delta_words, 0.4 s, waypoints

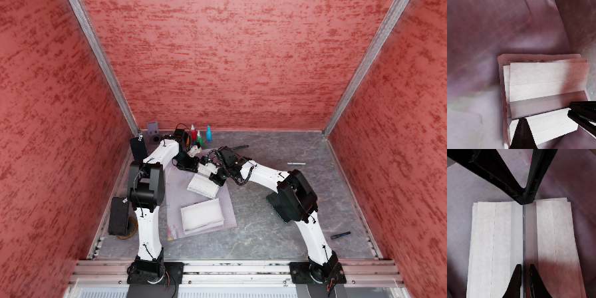R -47 837 505, -55 80 23, 40 1 92, 6. L -126 830 541, 39 92 6, 87 -34 -36, 0. Camera 891, 1 77 63, 100 -1 0

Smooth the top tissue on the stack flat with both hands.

R down 17 near 1 tipaway 0 close 1 L down 28 near 2 tipnear 1
